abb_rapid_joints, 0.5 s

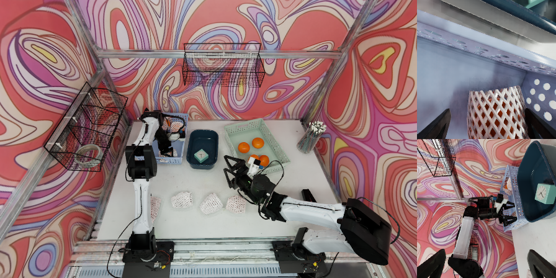R joints 52 75 29 43 16 91, 277 -14 221, 80 60 -5, -4 -2 -100, 90. L joints 0 145 136 -84 15 76, 474 269 54, -5 -26 -96, -96 -25 12, 87. Camera -130 63 885, 63 0 -77, -1 -100 0
T_ROB_R: MoveAbsJ [52.2,75.1,28.6,42.8,15.6,91.3], vmax, fine, tool0;
T_ROB_R: g_MoveTo 90.3;
T_ROB_L: MoveAbsJ [-0.5,144.6,135.7,-84.4,14.9,76.0], vmax, fine, tool0;
T_ROB_L: g_MoveTo 86.5;

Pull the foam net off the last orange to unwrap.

T_ROB_R: g_MoveTo 90.8;
T_ROB_L: MoveAbsJ [-0.7,147.8,137.7,-84.0,13.1,76.1], vmax, fine, tool0;
T_ROB_L: g_MoveTo 87.3;
